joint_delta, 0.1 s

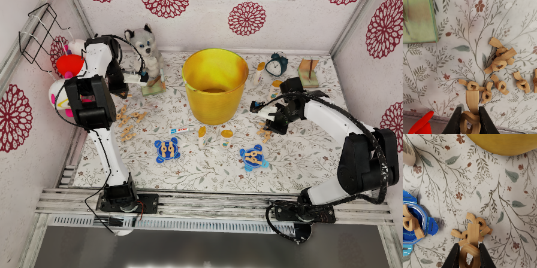R joints 14 87 58 -47 -15 -56, 293 -184 91, 21 31 -93, 95 -30 11, 19. L joints 11 123 110 -77 0 84, 408 386 102, 0 0 -100, -96 -28 0, 19. Camera -190 34 873, 49 3 -87, 5 -100 -1

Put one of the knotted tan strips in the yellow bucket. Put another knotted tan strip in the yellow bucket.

R499498501497496502493 L498501504498500498488
